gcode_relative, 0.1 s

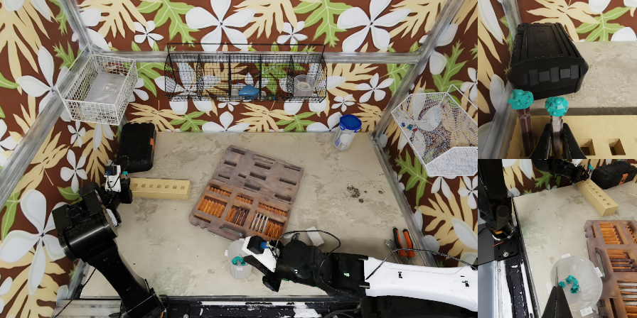R 104 37 192, 31 81 -50, 93 -36 0, 2. L 432 486 67, 93 -5 -35, -5 -100 1, 10. Camera -116 60 885, 63 0 -78, 0 -100 0

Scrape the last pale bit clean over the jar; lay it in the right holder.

T1 G91 G1 X0.0 Y0.0 Z0.0 A0.0 B0.0 C0.0 S0.0
T2 G91 G1 X1.4 Y-0.2 Z5.7 A-0.3 B-1.1 C0.0 S0.0
